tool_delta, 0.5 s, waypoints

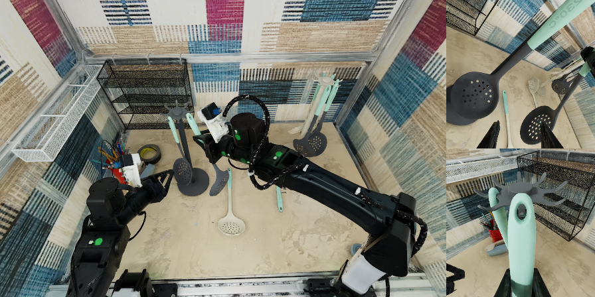R -72 443 401, -78 27 56, 60 7 80, 18. L -174 521 320, 47 27 84, 73 -65 -20, 40. Camera 795, -1 78 63, 100 1 0

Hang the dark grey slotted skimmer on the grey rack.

R500503514483508502482 L500500500500500500501
